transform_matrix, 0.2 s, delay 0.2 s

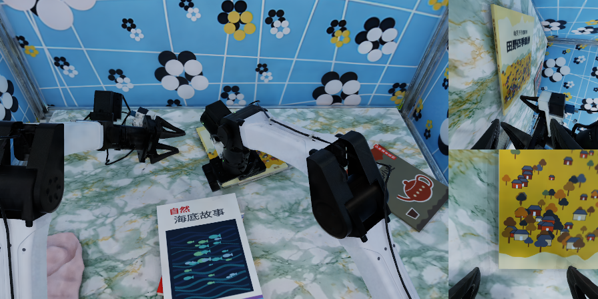R 436 -18 31, 23 2 -97, 40 -91 8, 92. L 507 123 95, 27 -88 -39, 16 -36 92, 56. Camera -101 12 716, 68 -1 -73, -1 -100 0
right matrix: 0.886 0.401 0.232 0.436 0.408 -0.913 0.020 -0.018 0.220 0.077 -0.973 0.031; gripper: 0.092
left matrix: 0.950 0.161 0.267 0.507 0.308 -0.356 -0.882 0.123 -0.047 0.920 -0.388 0.095; gripper: 0.056

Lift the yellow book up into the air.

right matrix: 0.872 0.360 0.330 0.457 0.365 -0.930 0.050 -0.020 0.325 0.077 -0.943 0.063; gripper: 0.093
left matrix: 0.936 0.165 0.311 0.553 0.351 -0.361 -0.864 0.110 -0.031 0.918 -0.396 0.083; gripper: 0.059
